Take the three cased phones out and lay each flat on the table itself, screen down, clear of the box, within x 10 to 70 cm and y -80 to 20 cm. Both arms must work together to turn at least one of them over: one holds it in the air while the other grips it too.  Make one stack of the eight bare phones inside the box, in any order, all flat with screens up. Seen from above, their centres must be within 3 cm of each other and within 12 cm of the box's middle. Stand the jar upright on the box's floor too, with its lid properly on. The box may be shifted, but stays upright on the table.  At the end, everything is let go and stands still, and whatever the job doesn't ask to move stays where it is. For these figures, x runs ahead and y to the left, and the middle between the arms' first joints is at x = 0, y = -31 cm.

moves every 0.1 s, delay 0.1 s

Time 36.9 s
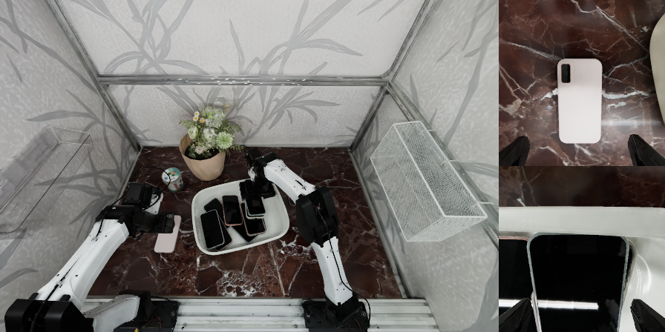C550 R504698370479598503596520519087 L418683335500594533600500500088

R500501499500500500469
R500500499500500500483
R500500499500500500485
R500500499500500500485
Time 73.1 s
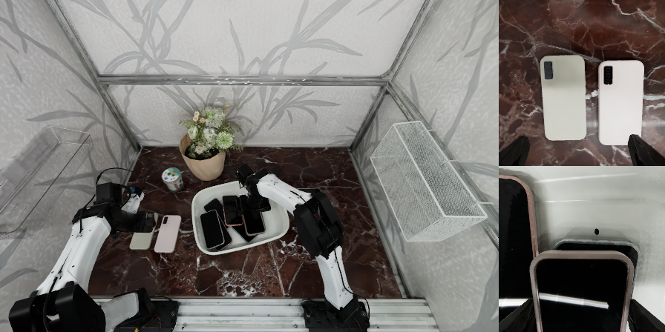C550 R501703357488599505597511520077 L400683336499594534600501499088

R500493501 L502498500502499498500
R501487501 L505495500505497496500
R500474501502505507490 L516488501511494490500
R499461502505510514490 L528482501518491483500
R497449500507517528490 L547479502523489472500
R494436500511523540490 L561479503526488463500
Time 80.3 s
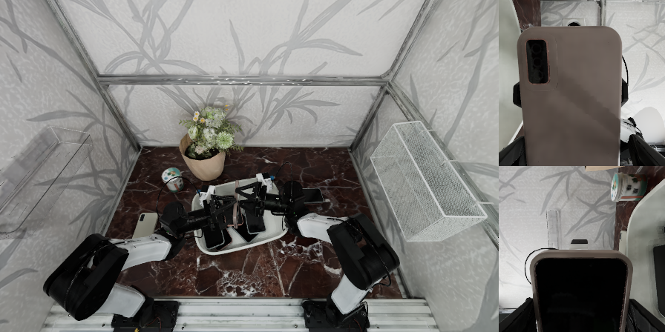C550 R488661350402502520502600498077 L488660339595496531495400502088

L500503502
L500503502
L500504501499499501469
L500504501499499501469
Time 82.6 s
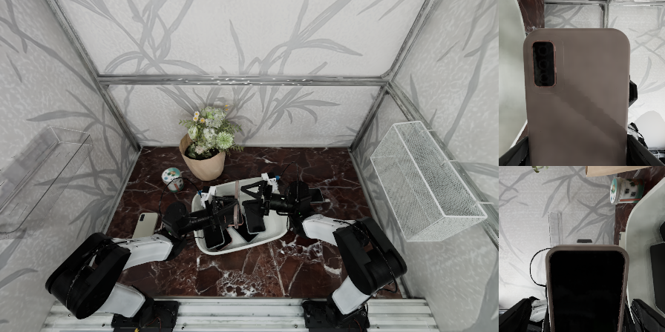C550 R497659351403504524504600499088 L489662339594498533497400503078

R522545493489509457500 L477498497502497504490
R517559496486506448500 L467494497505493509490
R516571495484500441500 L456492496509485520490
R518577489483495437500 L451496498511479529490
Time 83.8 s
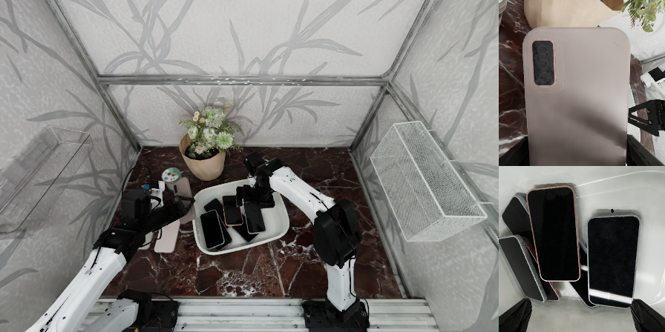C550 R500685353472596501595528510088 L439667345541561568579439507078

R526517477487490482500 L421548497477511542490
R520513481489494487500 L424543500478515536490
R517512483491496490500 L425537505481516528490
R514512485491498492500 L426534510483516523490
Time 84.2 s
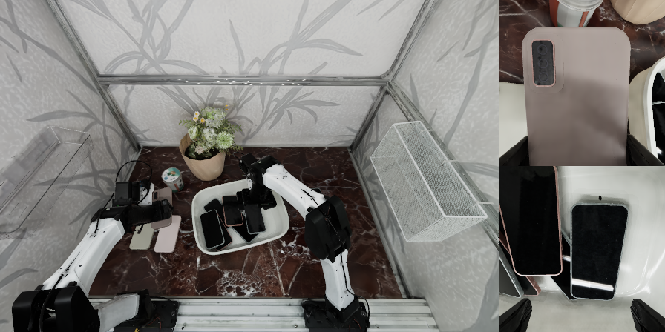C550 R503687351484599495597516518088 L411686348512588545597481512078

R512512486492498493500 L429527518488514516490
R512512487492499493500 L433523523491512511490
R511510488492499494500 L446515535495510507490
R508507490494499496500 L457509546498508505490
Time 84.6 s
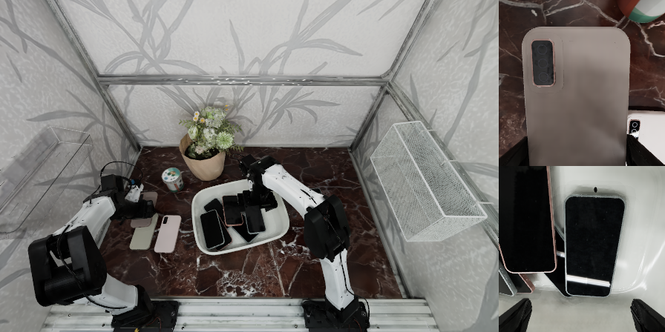C550 R505689349488599490597513519088 L388698355504594533600494506078

R505503494496500498500 L475503553500506503490
R503500497 L487501554500503501490
L498503544
L506507535
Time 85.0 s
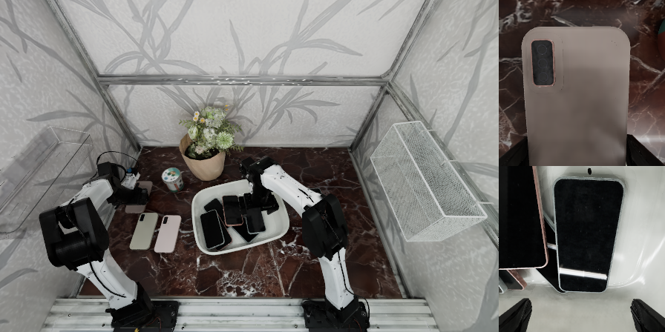C550 R506690347491599487598512519088 L380700374502593536600498500078

L509511518496499498490
L507512508496498498490
L503506501497497499490
L501501500498497499490
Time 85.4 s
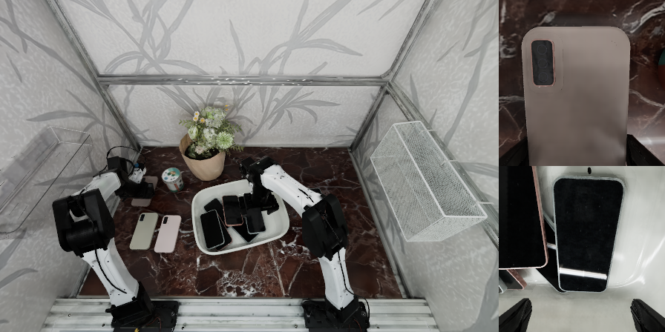C550 R506690347491599487598512519088 L382705379503594534600497498078

L501498500
L502498499498498499490
L502498498497498499490
L502499498497498499490
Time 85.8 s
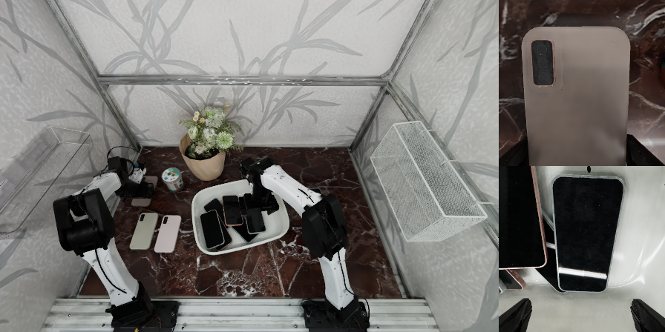C550 R506690347491599487598511519088 L382705379503594535600498499078

R499499501 L502499498497498499490
R499498501 L502499498
R499498501 L502501497
L501501497
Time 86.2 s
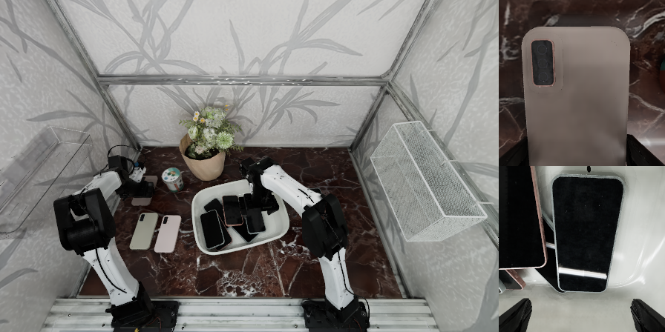C550 R506690347491599487598511519088 L382704380503594533600497501078

L501501498
R499498501
hold
hold
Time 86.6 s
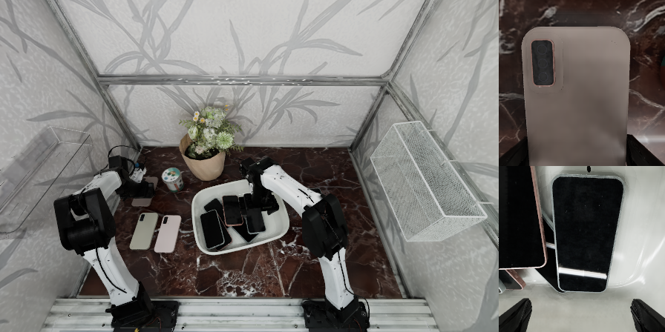C550 R506690347491599487598511519088 L382704379503595532600497501078

R499498501
R500504498 L500503501
R501510496501501499500 L500506501
R502521491501503499500 L500509501
R503528488502505499500 L499511501
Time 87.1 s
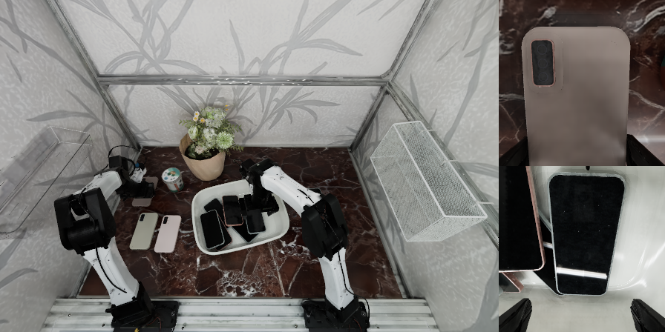C550 R507694346492599485598511517088 L382705379503595532600497501078

R499524491503504500500 L500509500
R495518497504502501500 L500507499
R492507504505501502500 L500506498
R495502504504501501500 L501506497
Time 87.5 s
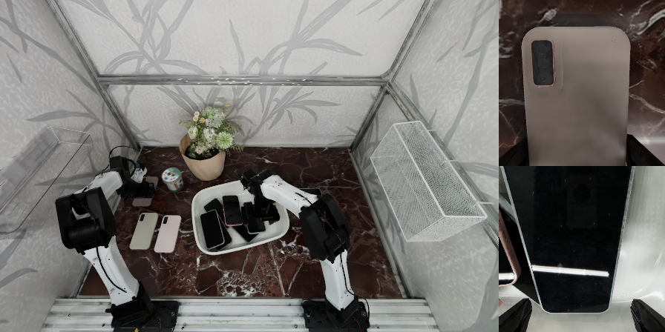C550 R508701342492599485598510514088 L382706380503595532600497501078

R497499501503500500500 L501506496500501500514
R499499499 L501505496500500500511
R500499498 L501503498500500500510
R500499498 L501501497
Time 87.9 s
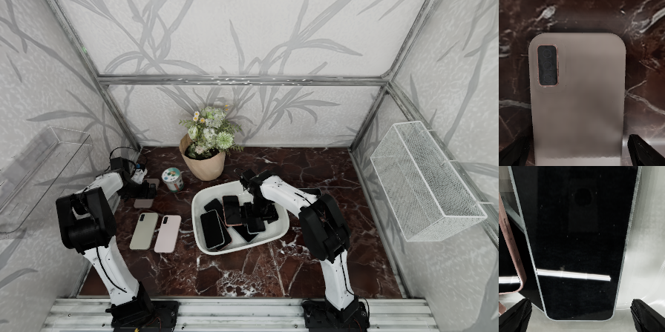C550 R507702344491599487598511514088 L382707380502594534600497501087

R501498498 L501501496
R500498499 L501501496
R500498499 L501500497
L500499498
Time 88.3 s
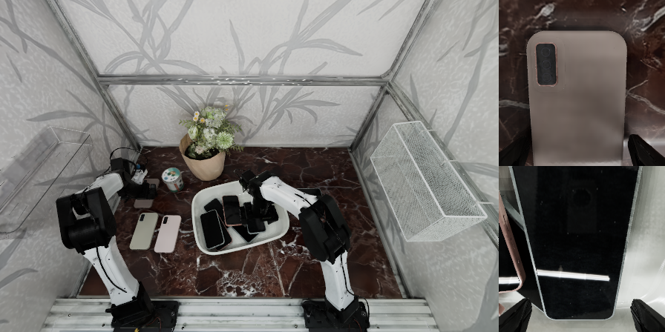C550 R507701343492599488598510515088 L382707379502594533600497501087

L500499498
L500499498
L500499498
L501499498
hold
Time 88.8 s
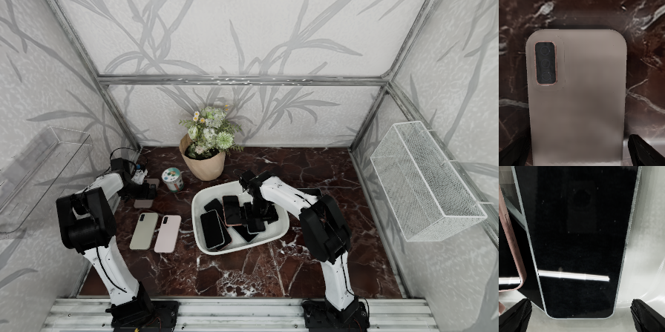C550 R507701343492599488598510515088 L382708379503594533600497501087

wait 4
L500498501
L499498501
R500502500 L499493501
R499505500 L500487501
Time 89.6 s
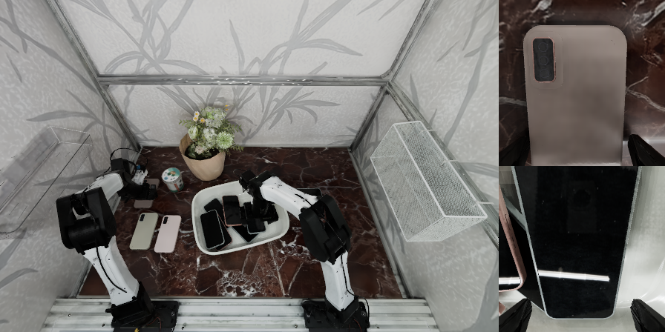C550 R507701343492599488598510515088 L383708379503595532600497501087

R499507500 L500477502
R499508499 L499468503
R499509499 L499463502
R499509500 L500463497
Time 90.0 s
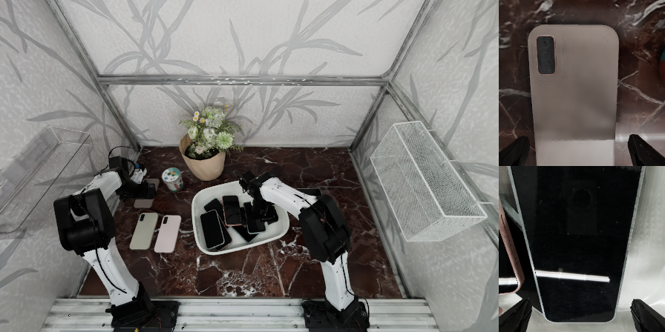C550 R507703343492599488598510515088 L383702378503595532600497501087

R498507500 L505473479
R499506501 L510483464
R499505500 L517491452
R500505500 L520494450
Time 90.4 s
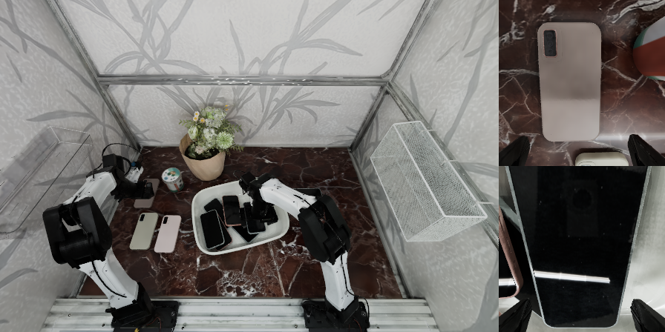C550 R506703343491599489598510515088 L387694367503595532600497501087

R500505499 L530491457
R501505499 L539488461
R500505499 L549484468
R501505499 L553483471
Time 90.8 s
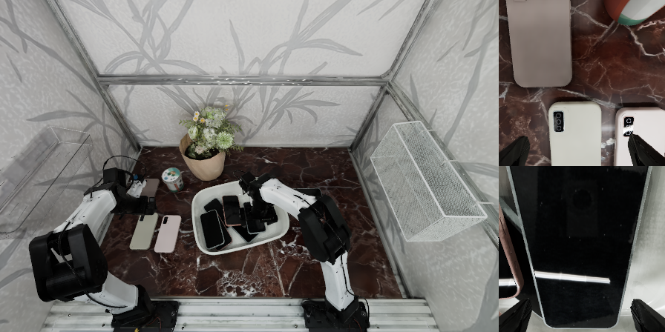C550 R506703343491599489598510515088 L396691353503595532600497499087

R501504499499500500469 L547484475
R500504499499500500469 L541487476498496500500
R500504499499500500483 L526492482497494500500
R501504499499500499485 L517497486497494500500
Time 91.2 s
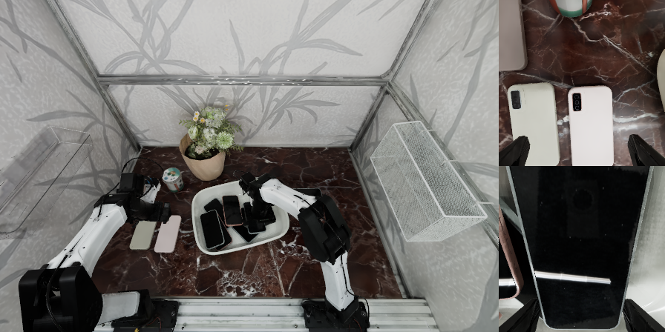C550 R506703343491599489598510515072 L414684345505593536600496495087

R501504499499500499485 L505502492497494500500
R501503499499500499485 L499504495497495501500
R501503500 L497504498498497501500
R501503499 L498503500498498501500
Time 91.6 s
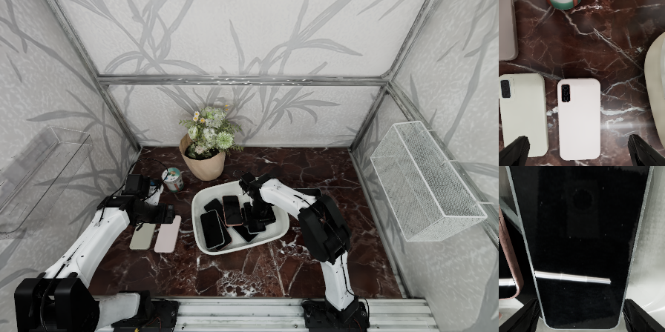C550 R506703343491599489598510515072 L417683342504594534600496499087

R501499500 L499503500
R501495500 L498503500
R503482502500499499490 L499502501
R504470504501498499490 L499502501
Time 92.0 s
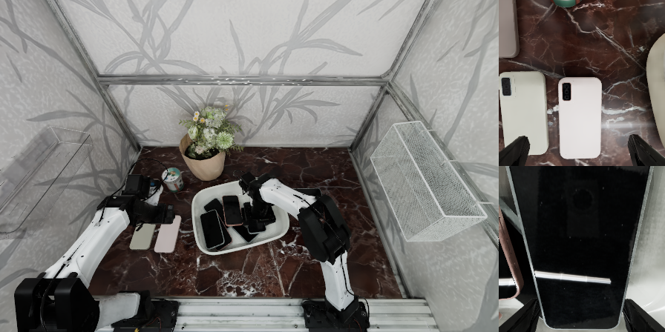C550 R506703343492599489598510515072 L416683342504594534600496500087

R513469518505492496490 L500502501
R522471534509486493490 L500501501
R522486536510485493490
R523501531508487493490
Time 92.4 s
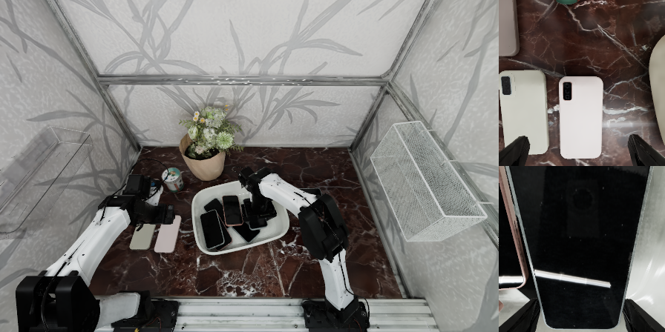C550 R509699349497600492597505523072 L416684342503594533600497500087

R516505518505491496490
R508503512505493499490 L500499502
R503497509505496501490 L500499502
R501492508505497501490 L500499502
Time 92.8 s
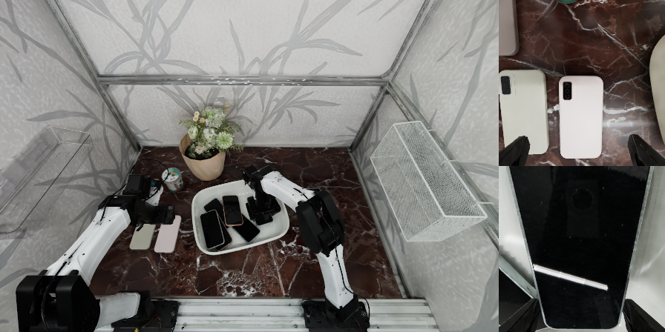C550 R513704351503600492596500529072 L416684342503595532600497500087

R500489509505498502490 L500498502
R500489508504499501490 L500498502
R501489507504499501490 L500498502
R501488507504499501490 L500498501
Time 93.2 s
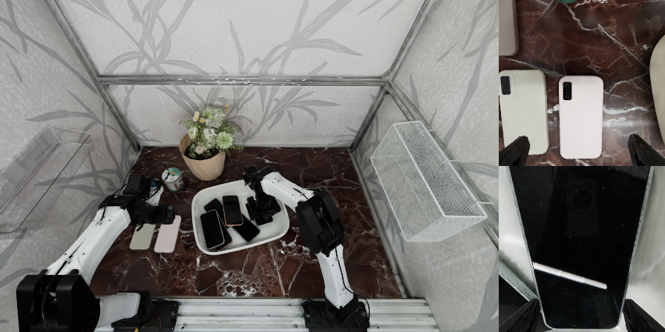C550 R513704352503600493595500530072 L416684342503595532600497500087

R500488507504499501490
R499489506503499502490
R498489505503500502490
R498489505503500502490
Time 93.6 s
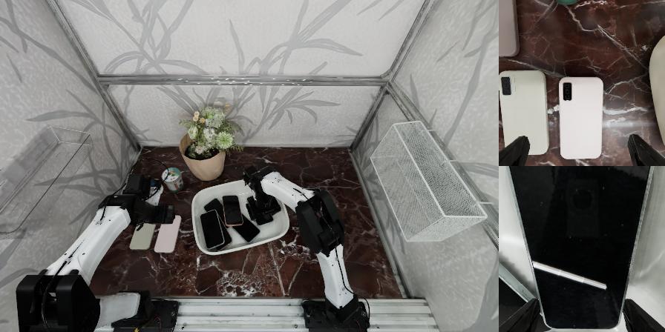C550 R514704352503600494595499532072 L416683342503594533600497500087

R499490504503501502490
R499491503
R499493502
R500496501
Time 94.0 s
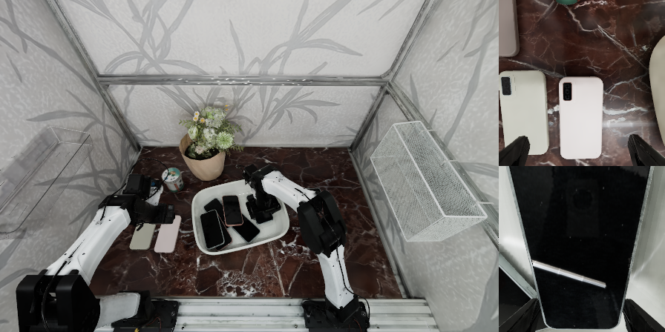C550 R513702353502600496595500531072 L416683342503594533600497500087

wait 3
R499504500
R498508500
R498511500
R499513499
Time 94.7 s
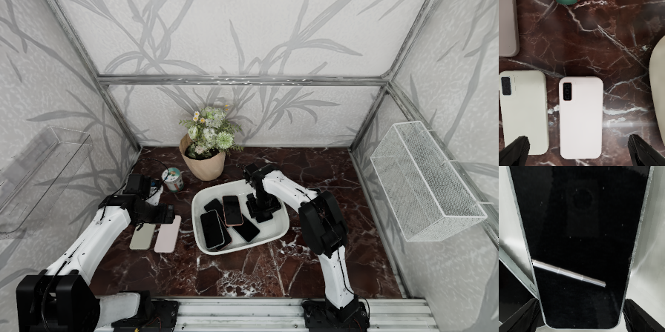C550 R513701354501600497595500531072 L416683342503594533600497500087

R500516498
R501519496
R502518495
R502516495
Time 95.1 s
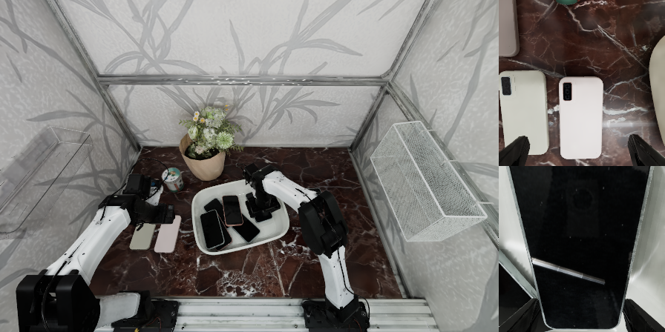C550 R512702354500600498595500531072 L416683342503594533600497500087

R502515495
R502515494497500498490
R502515494497500498490
R503515493497500498490
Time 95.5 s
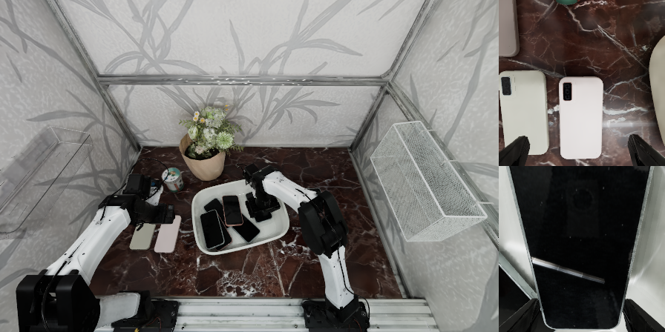C550 R512703355500600499595500531072 L416683342503594533600497500087

R502512494497500498514
R501510497498500498511
R500507498499500499508
R501507498
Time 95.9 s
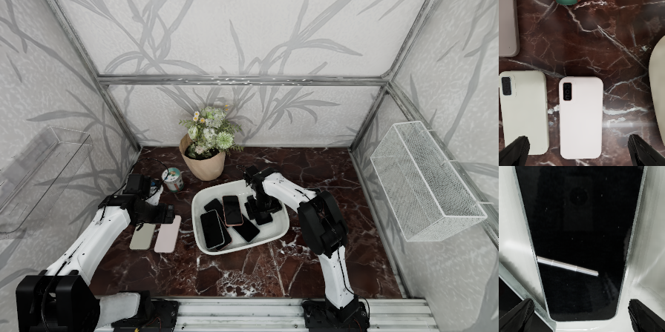C550 R513704354500600498595500531083 L416683342503594533600497500087

R502506498
R502505497
R502498497
R501492498
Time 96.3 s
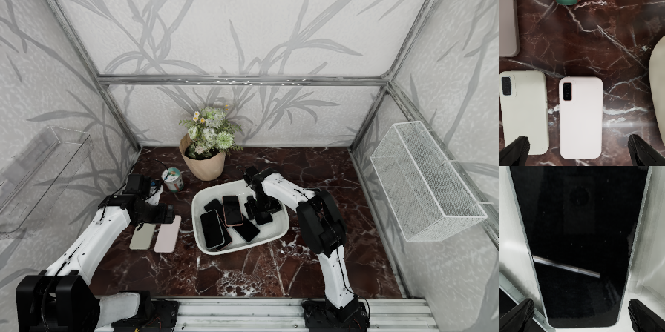C550 R513706354501600498595500531083 L416683342503594533600497500087

R501477499
R500464500
R481453502509503505506
R465450501517506509506
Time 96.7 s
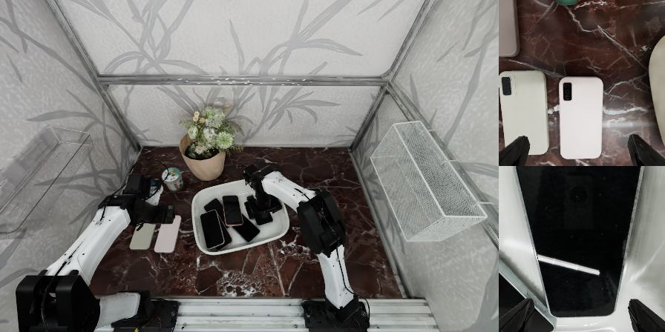C550 R512701355501600498595500530084 L416683342503594533600497500087

R446454498522509515500
R432456500527511520500
R435467506525512522500
R442476512522513522500
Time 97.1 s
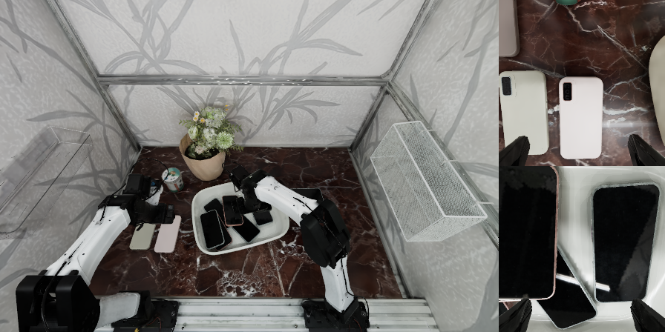C550 R495693351490598517597505525087 L416683342503594533600497500087

R458482516517511519500
R470484517515509517500
R480482514512506513500
R486479510509504510500
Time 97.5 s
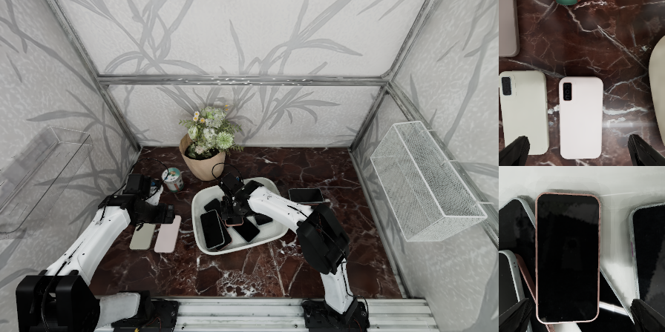C550 R487696353482594528598513517087 L416683342503594533600497500087

R488474509508502508500
R489474507507500507500
R491475506507500506500
R491475505507500506500
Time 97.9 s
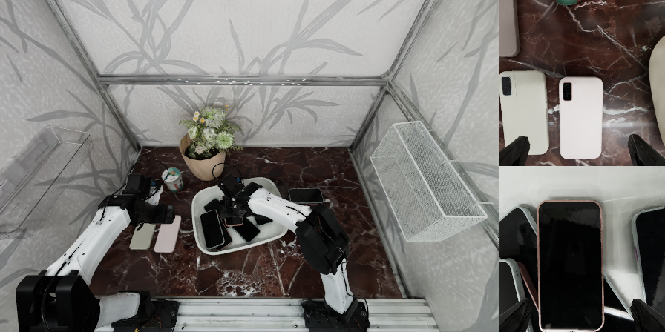C550 R486695354481593530598515515087 L416683342503594533600497500087

R492477504506500505500
R495484503504499504500
R498494502
hold
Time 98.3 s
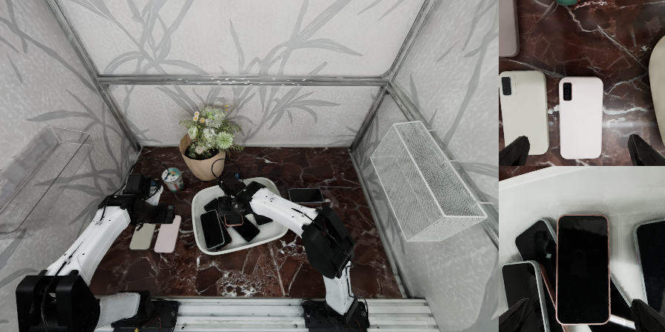C550 R484689355476591535597519516087 L416683342503594533600497500087

R500502501
R501502500
R500502500
R500502500
R500502500
R500502500
R500502500
R500502500
R500502500
R499505502
R499508503
R497516509500501501500
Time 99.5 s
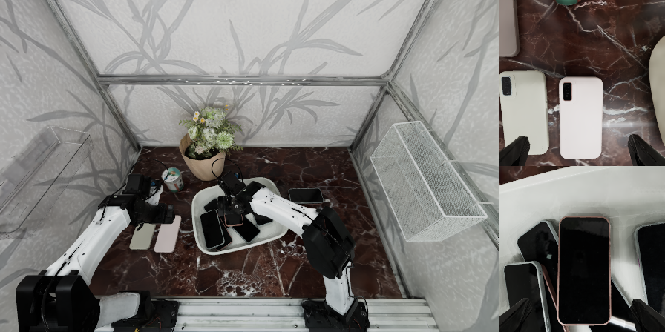C550 R484689355476590535597519517087 L416683342503594533600497500088

R496524514501501502500
R496531516
R497534515500502501500
R497531509
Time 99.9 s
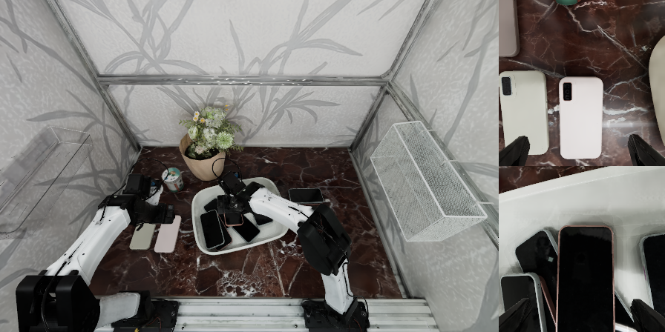C550 R483694360474589537596521517087 L416683342503594533600497500087

R497526504
R499519501
R501515500
R502514498
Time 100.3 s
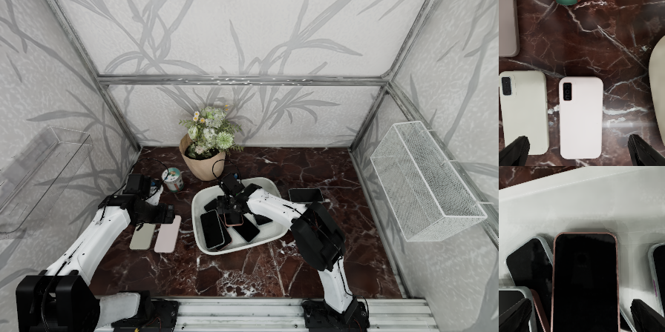C550 R481697361473589538596522517087 L416683342503594533600497500088

R503515497
R503515497
R504515497497500498500
R503513497
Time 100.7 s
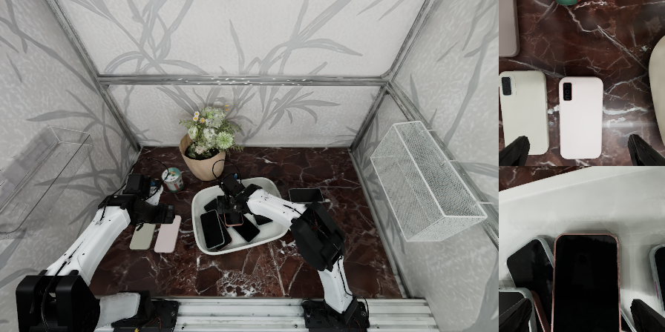C550 R481698361473588538596522517087 L416683342503594533600497500088

R503509498
R502503500
R501500501
hold
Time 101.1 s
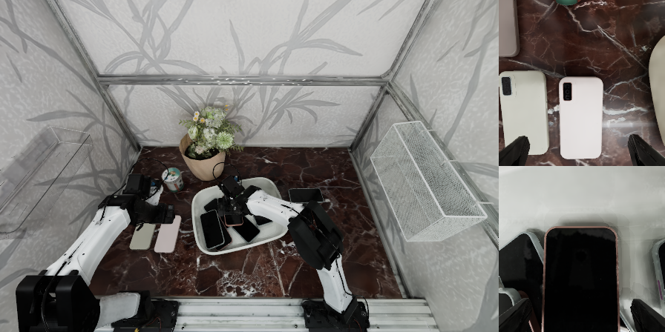C550 R482701361475590536596521516087 L416683342503594533600497500088

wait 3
R499501500
R498503501
R498504501
R498506501
R497507501
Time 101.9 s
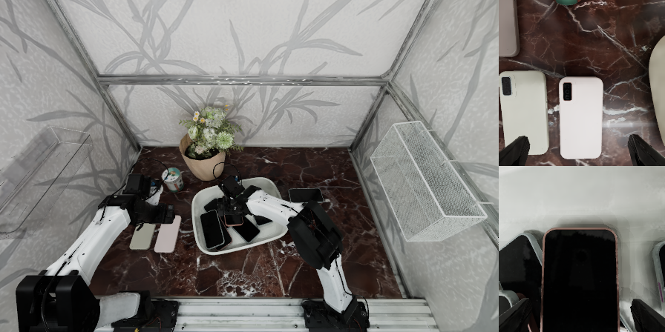C550 R482702361475590536596521516087 L416683342503594533600497500088

R497507501
R498505500
R498503500
hold
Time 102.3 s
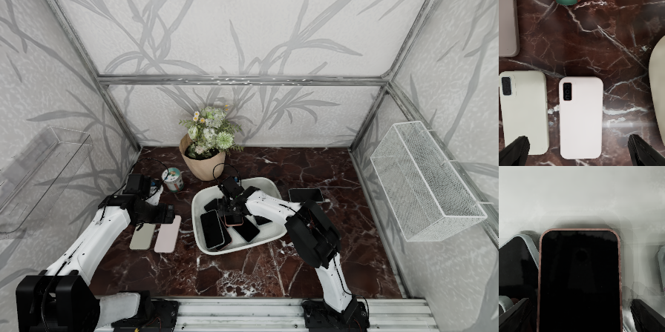C550 R482703361474590536596521516087 L416683342503594533600497500088

hold
hold
hold
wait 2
R500500500500501500469
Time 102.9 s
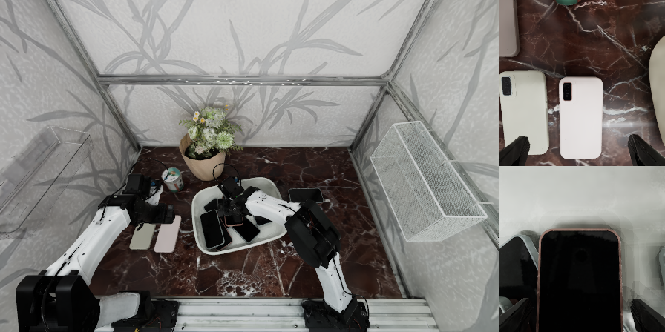C550 R482703361475590536596521516087 L416683342503594533600497500088

R500499500500501501469
R500499500500500501483
R501499500501500500485
R500499500501500500485
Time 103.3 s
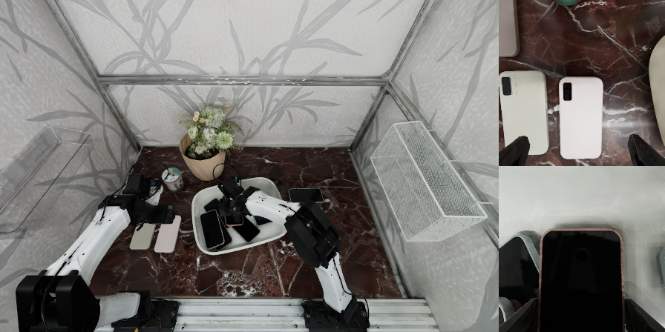C550 R481703361474590536596521516072 L416683342503594533600497500088

R500499499500500500485
R501495500
R502490501
R502478501
R502465501
R508448500499506500490
R513433501499513500490
R532424503498526500490
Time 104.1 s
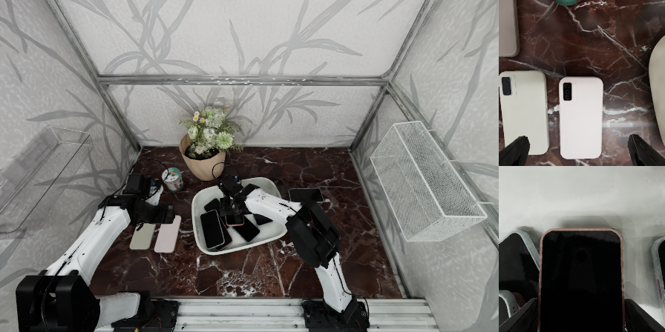C550 R483699360478592533598519512072 L416683342503594533600497500088

R551419505497536498490
R572429507495545496490
R585442507494550494490
R592460505493552492490
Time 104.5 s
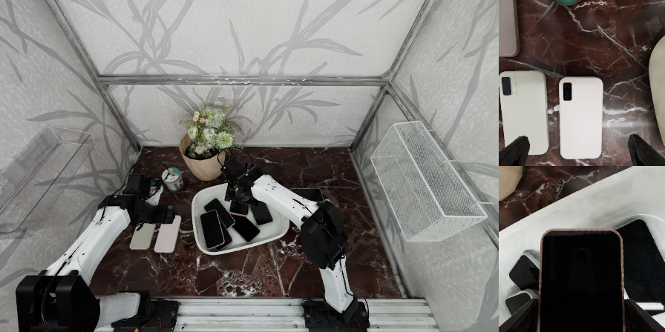C550 R494683363489593534596518480072 L416683342503594533600497500088

R594470503493552491490
R592476504495551491490
R591480506497551490490
R588491507498549489490
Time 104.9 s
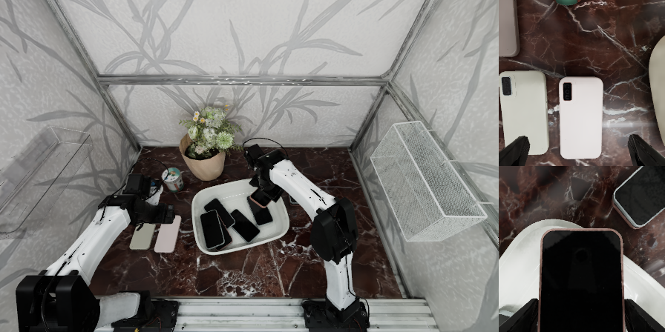C550 R524677367514596524570508429072 L416683342503594533600497500088

R586501508497548487490
R582516509496545486490
R578523510497542486490
R565529509498534487490
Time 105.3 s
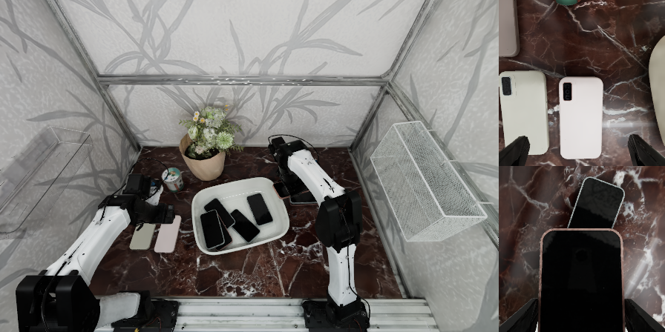C550 R546682372528595513534502406072 L416683342503594533600497500088

R553530509499526489490
R534527508501515491490
R521525508501507493490
R511517503501502494490
